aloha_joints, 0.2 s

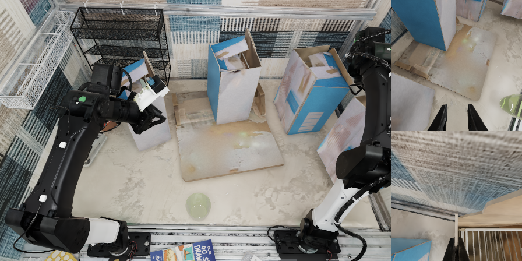R joints -12 104 125 -86 46 56, 338 -508 336, 11 -77 -63, -99 -16 3, 2. L joints -12 77 91 -68 33 36, 288 153 312, 37 -63 -68, -86 -51 1, 25. Camera -138 40 861, 56 1 -83, -1 -100 -2
[-0.203, 1.335, 1.596, -1.188, 0.569, 0.633, 0.27, -0.218, 1.812, 2.179, -1.494, 0.808, 0.977, 0.03]

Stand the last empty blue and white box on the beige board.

[-0.318, 1.208, 1.451, -1.082, 0.424, 0.482, 0.28, -0.150, 1.685, 2.056, -1.404, 0.773, 0.856, 0.00]
